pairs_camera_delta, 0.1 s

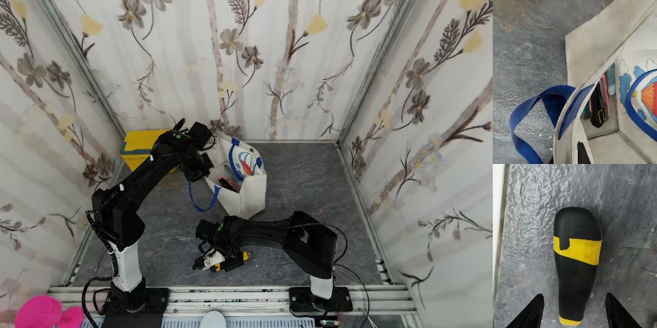R -58 342 822, -2 63 78, -38 -72 57, 59. L -157 45 851, 13 44 89, 87 -49 11, 12. Camera 892, 1 -63 -78

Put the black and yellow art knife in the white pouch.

R: position x=-5 y=+11 z=+17 rotation rx=-0.2 ry=+0.5 rz=+1.2 grip=-1 | L: position x=+0 y=+0 z=+0 grip=-12
